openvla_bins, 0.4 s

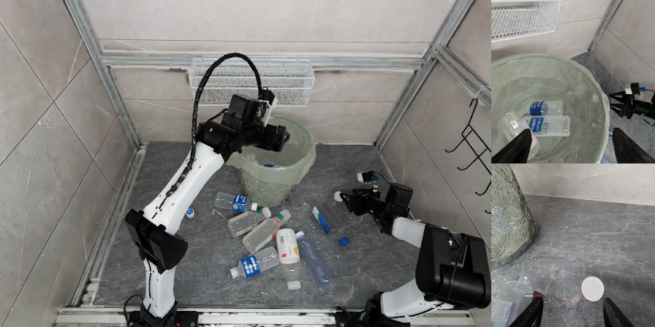R 382 111 924, -41 -30 86, 91 -21 35, 58. L 84 -86 737, 62 -10 78, 77 28 -58, 77. Camera 874, 1 -65 -76

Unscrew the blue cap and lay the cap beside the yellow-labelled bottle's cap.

122 152 98 113 138 121 164 124 155 96 92 167 119 218
